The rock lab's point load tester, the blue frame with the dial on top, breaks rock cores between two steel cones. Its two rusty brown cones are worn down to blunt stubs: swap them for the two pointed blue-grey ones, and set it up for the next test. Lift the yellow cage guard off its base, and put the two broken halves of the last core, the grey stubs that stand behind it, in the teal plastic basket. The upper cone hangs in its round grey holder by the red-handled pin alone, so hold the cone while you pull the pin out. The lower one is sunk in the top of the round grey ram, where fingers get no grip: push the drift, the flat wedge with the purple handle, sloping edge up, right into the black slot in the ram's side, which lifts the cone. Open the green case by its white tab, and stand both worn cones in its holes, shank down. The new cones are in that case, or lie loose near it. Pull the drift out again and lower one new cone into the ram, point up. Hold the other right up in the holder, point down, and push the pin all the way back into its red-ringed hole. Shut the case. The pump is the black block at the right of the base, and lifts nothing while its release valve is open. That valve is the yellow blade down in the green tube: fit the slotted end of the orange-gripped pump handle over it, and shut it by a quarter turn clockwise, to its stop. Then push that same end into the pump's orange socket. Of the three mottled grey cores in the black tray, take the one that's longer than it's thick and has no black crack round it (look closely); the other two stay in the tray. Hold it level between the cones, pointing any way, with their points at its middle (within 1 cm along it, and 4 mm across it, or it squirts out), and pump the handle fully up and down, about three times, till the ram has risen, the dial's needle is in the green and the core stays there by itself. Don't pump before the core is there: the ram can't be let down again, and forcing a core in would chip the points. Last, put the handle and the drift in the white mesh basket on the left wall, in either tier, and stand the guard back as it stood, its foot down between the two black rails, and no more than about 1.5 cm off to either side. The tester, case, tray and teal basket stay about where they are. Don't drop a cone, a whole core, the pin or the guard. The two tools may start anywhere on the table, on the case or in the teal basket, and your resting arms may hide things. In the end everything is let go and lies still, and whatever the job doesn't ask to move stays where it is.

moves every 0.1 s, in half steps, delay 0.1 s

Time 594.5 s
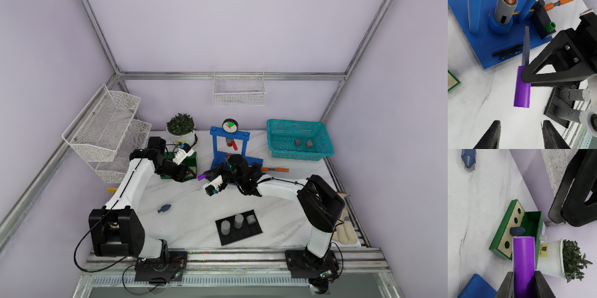C551 R480680357413539530476413543021 L469672352567572520565457438040

R492482497504494508490
R492482497504494508490
R494486498502496507490
R496486499502496507490
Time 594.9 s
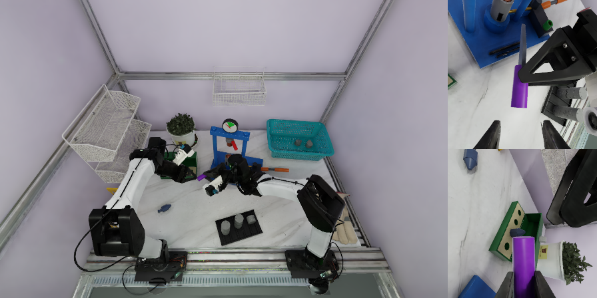C551 R480680356412539528475413542021 L469672351568571518564455438040

R496488502
R498492503
R499496502
hold
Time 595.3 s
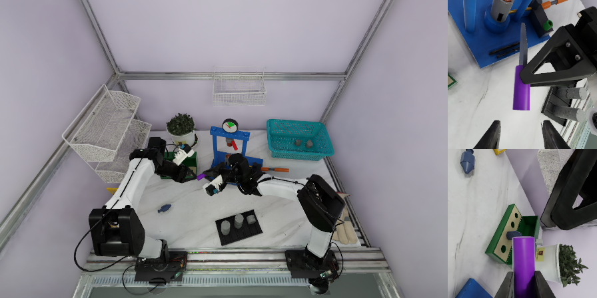C551 R479678356411536527477412541021 L469672351568571518564455438040

hold
hold
hold
L506492499517502508500
L515484497532504514500
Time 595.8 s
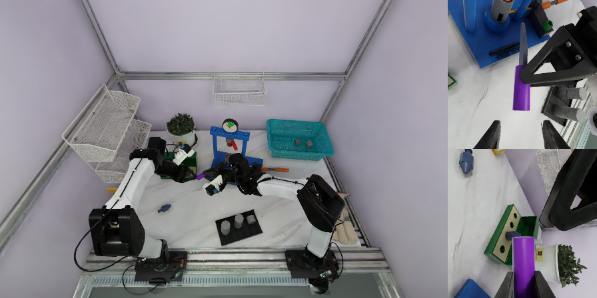C551 R479678356411536527477412541021 L469672351568571518564455437040

L520490497541508522500
L524500495545508527500
L521520509536504525500
L519534517529500522500
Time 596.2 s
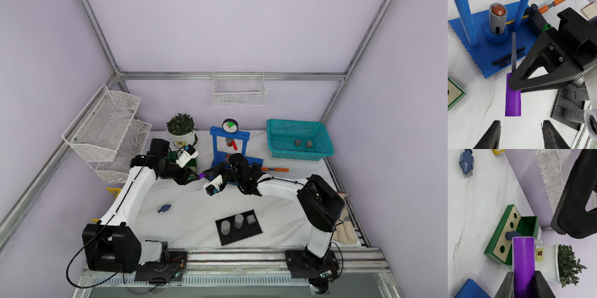C551 R479678356411536527477412541021 L473669349564572528563473427040

L512538524516496515500
L507534523510494510500
L503526520505494506500
L505530514501496506500
